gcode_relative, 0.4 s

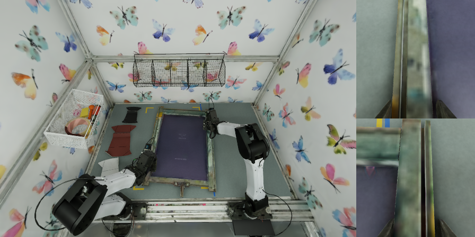R 521 -175 24, 66 -6 -75, -7 -100 1, 49. L 254 207 30, 66 -6 -75, -10 -100 -1, 49. Camera -112 48 870, 63 0 -78, -1 -100 0

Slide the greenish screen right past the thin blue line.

T1 G91 G1 X2.9 Y-35.9 Z0.3 A-0.6 B-0.1 C1.1 S48.2
T2 G91 G1 X-1.5 Y-35.6 Z0.1 A0.6 B-0.3 C1.2 S48.4
